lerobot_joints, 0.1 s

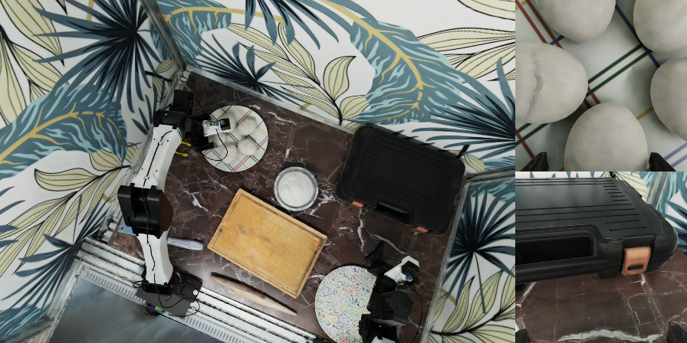R joints 5 87 22 44 15 0, 388 -307 94, 92 -16 -37, -14 -99 8, 91. L joints 17 139 118 -59 23 71, 504 393 33, 25 -34 -91, -83 -56 -2, 73. Camera 331 141 909, 14 6 -99, 42 -91 0
{"right_j1.pos": 5.4, "right_j2.pos": 87.5, "right_j3.pos": 22.0, "right_j4.pos": 44.0, "right_j5.pos": 15.0, "right_j6.pos": 0.5, "right_grip.pos": 100, "left_j1.pos": 17.3, "left_j2.pos": 139.1, "left_j3.pos": 117.7, "left_j4.pos": -58.7, "left_j5.pos": 23.4, "left_j6.pos": 70.8, "left_grip.pos": 80}

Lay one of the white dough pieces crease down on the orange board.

{"right_j1.pos": 5.4, "right_j2.pos": 87.5, "right_j3.pos": 22.0, "right_j4.pos": 44.0, "right_j5.pos": 15.0, "right_j6.pos": 0.5, "right_grip.pos": 100, "left_j1.pos": 16.7, "left_j2.pos": 139.0, "left_j3.pos": 116.1, "left_j4.pos": -57.3, "left_j5.pos": 23.0, "left_j6.pos": 69.7, "left_grip.pos": 80}
